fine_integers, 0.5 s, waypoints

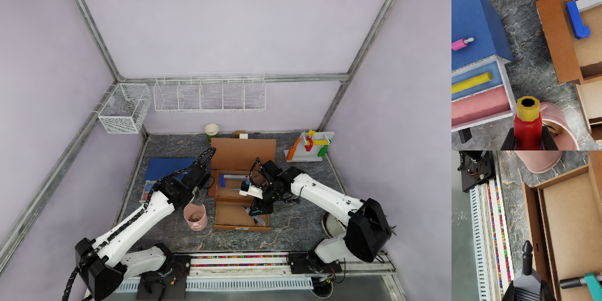R 166 -52 144, -28 60 -75, 86 -19 -47, 20. L 232 181 190, 47 2 -88, -31 -93 -19, 20. Camera -115 52 888, 63 0 -77, -1 -100 -1
16559,-5230,14404,-19888,-13783,-1600,1971,23240,18141,19004,-28976,5362,-7242,1965

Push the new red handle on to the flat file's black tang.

16548,-5237,14402,-19920,-13770,-1596,0,23635,17354,19602,-28089,6847,-8335,0
